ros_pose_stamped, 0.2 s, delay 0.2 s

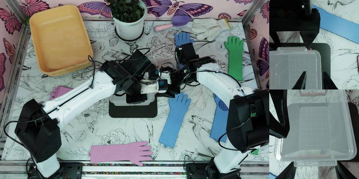R 334 -93 85, -1 65 -76, 100 3 1, 69. L 279 -36 126, 3 -43 -90, -100 -2 -2, 32. Camera 5 5 864, 38 0 -93, 0 -100 1
right_pose: {position: {x: 0.3340, y: -0.0929, z: 0.0852}, orientation: {x: -0.654, y: -0.673, z: -0.243, w: 0.244}}
right_gripper: {position: 0.0692}
left_pose: {position: {x: 0.2786, y: -0.0364, z: 0.1259}, orientation: {x: 0.695, y: -0.685, z: 0.165, w: 0.146}}
left_gripper: {position: 0.0320}

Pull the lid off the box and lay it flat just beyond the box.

right_pose: {position: {x: 0.3340, y: -0.0927, z: 0.0854}, orientation: {x: -0.654, y: -0.673, z: -0.243, w: 0.244}}
right_gripper: {position: 0.0556}
left_pose: {position: {x: 0.2724, y: -0.0380, z: 0.1259}, orientation: {x: 0.692, y: -0.685, z: 0.160, w: 0.163}}
